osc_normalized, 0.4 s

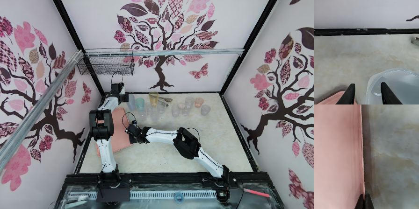R 275 222 27, 37 39 -84, 35 -90 -27, 3. L 579 312 132, 70 -8 -71, -5 -100 6, 36. Camera -138 47 896, 64 0 -77, -1 -100 -1

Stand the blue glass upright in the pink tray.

[0.045, -0.494, -0.020, -0.024, 0.010, 0.405, 1.00, 0.004, 0.007, 0.018, -0.001, 0.011, 0.005, 0.85]
